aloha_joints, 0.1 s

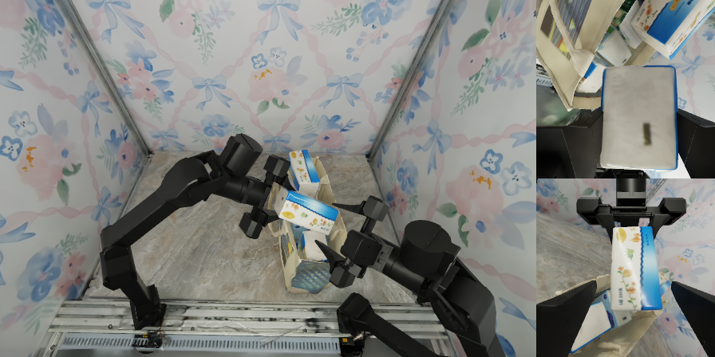R joints 42 35 76 -59 -4 -43, 123 -182 409, 67 68 -30, 67 -38 63, 86. L joints -58 99 124 -64 18 -114, 184 -96 394, 12 -79 -60, 68 -37 63, 51. Camera -126 -51 867, 63 1 -77, 3 -100 1
[-1.017, 1.731, 2.164, -1.114, 0.320, -1.984, 0.59, 0.729, 0.606, 1.329, -1.029, -0.066, -0.745, 1.00]

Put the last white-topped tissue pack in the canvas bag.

[-1.020, 1.744, 2.179, -1.109, 0.324, -1.984, 0.11, 0.729, 0.606, 1.329, -1.029, -0.066, -0.745, 1.00]
